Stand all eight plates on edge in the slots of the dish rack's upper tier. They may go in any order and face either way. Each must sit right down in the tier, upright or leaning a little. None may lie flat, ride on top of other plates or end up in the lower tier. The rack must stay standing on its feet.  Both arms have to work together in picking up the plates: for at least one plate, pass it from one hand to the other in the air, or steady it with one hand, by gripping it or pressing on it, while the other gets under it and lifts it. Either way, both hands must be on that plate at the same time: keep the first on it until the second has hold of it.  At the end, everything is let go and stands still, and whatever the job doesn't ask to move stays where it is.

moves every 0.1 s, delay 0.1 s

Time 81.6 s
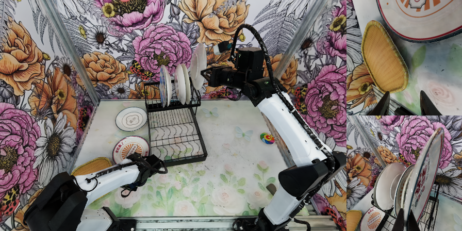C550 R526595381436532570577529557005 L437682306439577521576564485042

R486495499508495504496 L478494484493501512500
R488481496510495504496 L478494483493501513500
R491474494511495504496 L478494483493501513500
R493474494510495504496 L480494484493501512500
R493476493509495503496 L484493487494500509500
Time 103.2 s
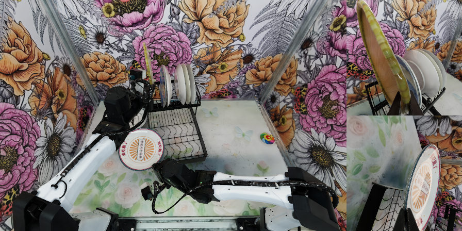C550 R485655313432548555472413541004 L477600370545500589589498455011

R573486502492500528497 L500529504504500500490
R573493505484506531497 L501530505503500501490
R573500507477510533497 L501528506504500501490
R566503512471514533497 L501532507502500504490
R560507514468516533497 L501539507500500506490
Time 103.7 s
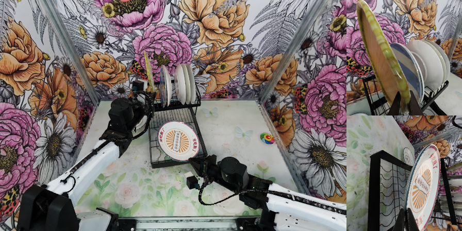C550 R521650318429531563513418555004 L478611371545499589589499455011

R550510514464516531497 L501533506499500507490
R544516513460515530497 L501524505499500507490
R536515512458513530497 L501513505500500505490
R531511512457512531497 L500508504501500504490
R525487518462509534497 L500508504501500503514
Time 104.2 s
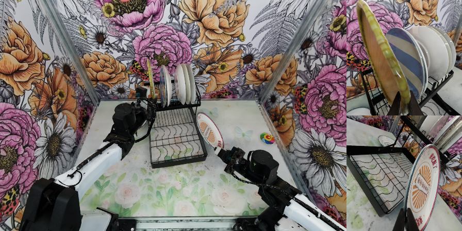C550 R543649327441532574558453567004 L478618371545503589589502454011

R520461526469508537497 L500508504501500502510
R512436535482502535497 L501509504500500502508
R506424540492497532497 L501517504496501503500
R500424538499491526497 L496524492493501503500
R497427536503487522497 L490526479492501503500
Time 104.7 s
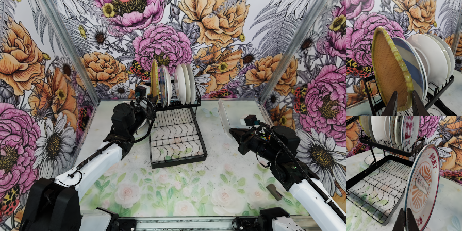C550 R557630341444529578581499559004 L478614371545497589589506455021

R496436531504486518497 L485523467492501502509
R497443528505486516497 L480511461495501501509
R499454524503488514497 L483503467497501500505
R501463523502489512497 L487507476496501501500
R502475520500491509497 L494516487494501502500
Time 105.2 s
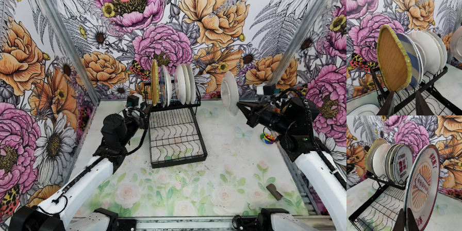C550 R560605354436513576577515562004 L471614359545496589589506456029

R502484517500492506497 L498521495492501502500
R500494511501493504497 L499522498492501502500
R498500508501493502497 L499519498492501501500
R497503506501493501497 L500518498493501501500
R497503506501493501497 L500518498493501501500
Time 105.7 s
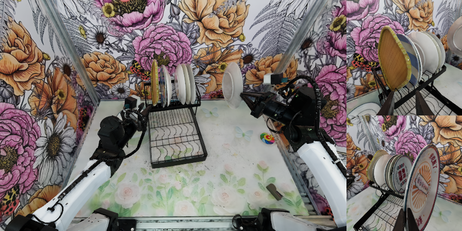C550 R562600357435511575575520563004 L471615358545498589589506455029

R497503507502493501497 L499515498494501501500
R497503507502494500497 L499510498496501500500
R497503506502495500497 L499503499
R497499501502496500497
R498496498503497500497 L500498500
